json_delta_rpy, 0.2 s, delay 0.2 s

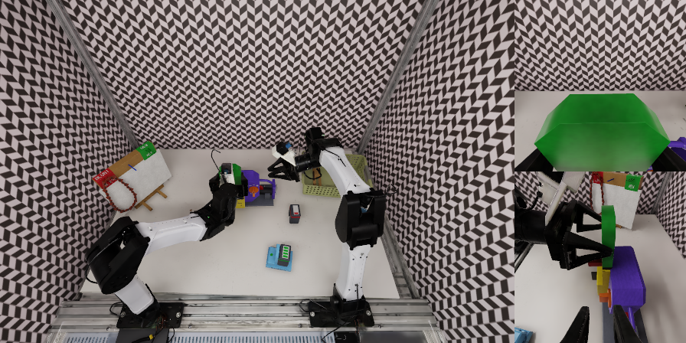R 403 -93 241, -1 91 -41, 100 1 0, 24. L 409 57 214, 98 1 -18, 1 -100 0, 80. Camera -111 -40 878, 63 0 -78, -1 -100 0

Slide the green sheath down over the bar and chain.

{"right": {"position": {"x": -2.3, "y": -0.4, "z": -0.3}, "rotation": {"roll": -0.3, "pitch": -0.1, "yaw": -0.1}, "grip": 0.30}, "left": {"grip": 0.73}}
